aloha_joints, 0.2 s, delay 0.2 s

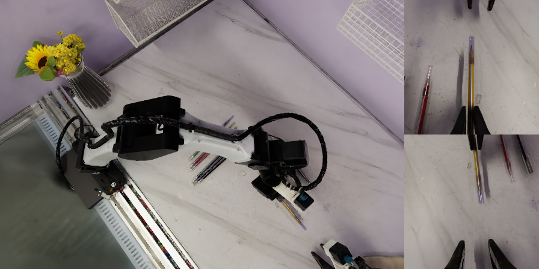R joints -18 114 66 -54 -44 -107, 317 -276 38, 6 71 -70, 100 -9 -1, 28. L joints -42 130 93 -24 31 42, 337 -107 39, -4 -65 -76, -100 3 2, 5. Camera 139 -3 779, 19 23 -96, 77 -64 0
[-0.728, 2.272, 1.625, -0.426, 0.537, 0.725, 0.06, -0.310, 1.991, 1.151, -0.949, -0.762, -1.871, 0.30]

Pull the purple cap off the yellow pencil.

[-0.729, 2.316, 1.589, -0.323, 0.596, 0.757, 0.00, -0.264, 1.982, 1.115, -0.873, -0.773, -1.805, 0.30]
